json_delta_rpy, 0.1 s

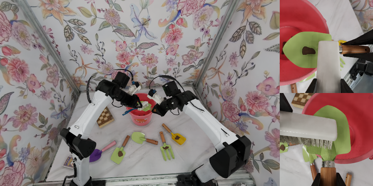R 336 -101 235, 29 53 -79, 76 -64 -15, 21. L 348 -6 276, 9 -62 -78, -54 -69 49, 33. Camera -58 -13 822, 68 -1 -73, -5 -100 -3

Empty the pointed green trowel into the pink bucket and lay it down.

{"right": {"grip": 0.00}, "left": {"position": {"x": 0.2, "y": 0.4, "z": 0.4}, "grip": 0.00}}
